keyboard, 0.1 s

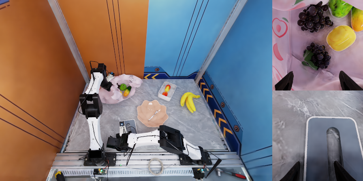R -82 848 304, -8 75 66, 98 -5 18, 61. L -247 724 648, -2 96 29, 85 16 -49, 82. Camera 876, 0 76 65, 100 0 0

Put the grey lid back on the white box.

R> f2 L> x1
